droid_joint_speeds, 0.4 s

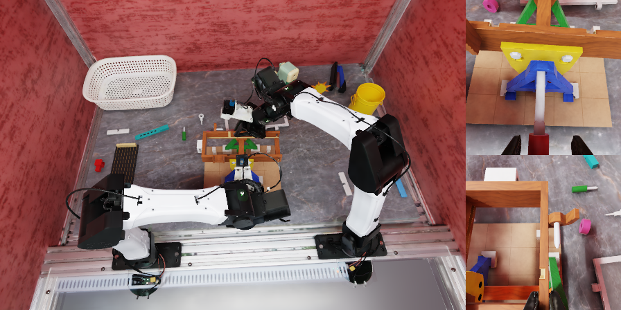R joints 32 108 89 -44 -33 -46, 331 13 149, 4 65 -76, 100 -6 0, 7. L joints -82 92 67 -53 -41 -78, 152 4 128, 67 -6 -74, -3 -100 5, 41. Camera -133 34 831, 49 0 -87, -5 -100 -2

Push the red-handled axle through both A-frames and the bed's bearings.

[0.00, 0.00, 0.00, 0.00, 0.00, 0.00, 1.00, -0.04, -0.02, 0.09, -0.14, 0.00, -0.07, 0.53]
